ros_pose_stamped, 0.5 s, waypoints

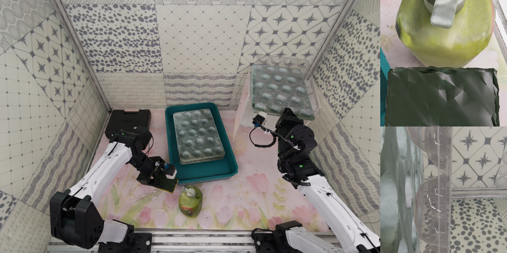R 367 -306 385, 96 -28 6, -6 1 100, 4. L 183 159 187, -19 -54 -82, -94 33 1, 51. Camera -119 55 884, 64 0 -77, 0 -100 0
right_pose: {position: {x: 0.3673, y: -0.3056, z: 0.3848}, orientation: {x: 0.551, y: 0.409, z: 0.438, w: 0.581}}
right_gripper: {position: 0.0037}
left_pose: {position: {x: 0.1831, y: 0.1589, z: 0.1872}, orientation: {x: 0.551, y: -0.779, z: 0.170, w: 0.246}}
left_gripper: {position: 0.0510}

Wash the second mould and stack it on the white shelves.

right_pose: {position: {x: 0.3628, y: -0.3069, z: 0.3766}, orientation: {x: 0.565, y: 0.430, z: 0.420, w: 0.565}}
right_gripper: {position: 0.0365}
left_pose: {position: {x: 0.1826, y: 0.1590, z: 0.1870}, orientation: {x: 0.552, y: -0.779, z: 0.169, w: 0.247}}
left_gripper: {position: 0.0466}
